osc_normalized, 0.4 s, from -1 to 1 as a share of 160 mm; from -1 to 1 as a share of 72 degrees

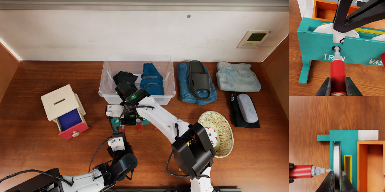R 315 84 105, -3 40 -92, 100 7 0, 6. L 246 81 74, 92 0 -39, 8 -98 19, 16. Camera 60 -15 820, 47 -1 -88, 0 -100 1

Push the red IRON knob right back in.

[0.000, 0.000, 0.000, 0.000, 0.000, 0.000, 1.00, -0.003, 0.000, 0.000, 0.000, 0.000, 0.000, 0.98]
